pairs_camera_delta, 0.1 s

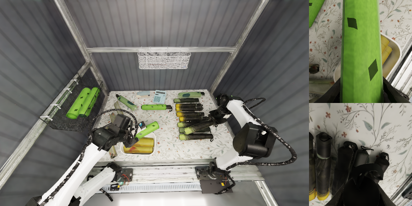R 433 146 743, 2 66 75, 29 72 -63, 40. L -117 202 609, 36 30 89, 52 72 -45, 53. Camera 795, -1 -63 -77

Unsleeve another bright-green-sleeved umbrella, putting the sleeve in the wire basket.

R: position x=-1 y=+8 z=-11 rotation rx=+0.6 ry=-0.3 rz=+2.1 grip=-40 | L: position x=-27 y=-12 z=-1 rotation rx=-0.7 ry=-6.4 rz=-0.4 grip=-41
